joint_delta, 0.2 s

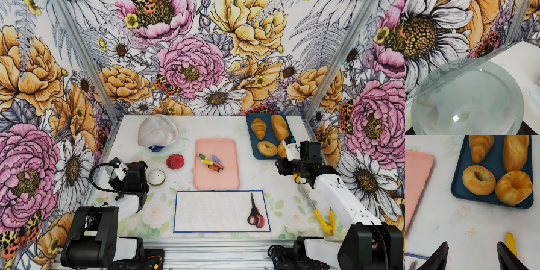R joints -2 72 47 -25 -8 -9, 339 -295 140, 66 11 -75, 17 -99 0, 59. L joints -1 78 21 28 -47 -23, 315 419 110, 61 72 -34, 77 -64 1, 79. Camera -131 53 886, 65 0 -76, 0 -100 -1

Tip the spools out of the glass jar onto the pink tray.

R500500500500500500501 L514622449727433536490
